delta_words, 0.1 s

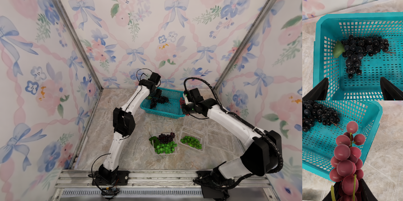R 241 623 432, -4 84 54, 99 -5 16, 28. L 20 640 579, 13 86 50, 97 0 -25, 80. Camera 797, 0 78 63, 100 0 0

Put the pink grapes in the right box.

R right 33 up 14 near 18 tipaway 2 cw 16 tipleft 2 close 7 L right 2 up 1 away 1 tipaway 1 ccw 1 open 1
